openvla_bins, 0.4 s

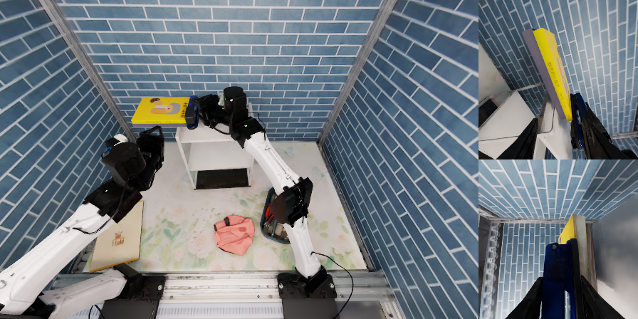R -159 -195 649, -85 -36 37, 7 63 77, 43. L -268 -77 582, -3 -73 68, 32 -66 -68, 57. Camera 802, 1 -64 -77

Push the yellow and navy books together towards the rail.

128 128 128 128 128 128 0 121 130 134 130 144 112 171
